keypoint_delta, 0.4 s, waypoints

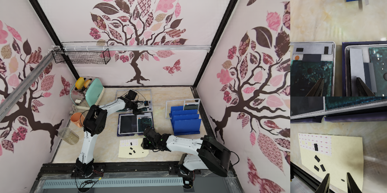R -18 849 266, -52 84 15, 86 51 9, 27. L -29 837 546, 61 78 15, 7 14 -99, 53. Camera 892, -1 77 64, 100 1 0

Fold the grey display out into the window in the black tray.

R500500500496498500504502500 L502510505507497501508490509
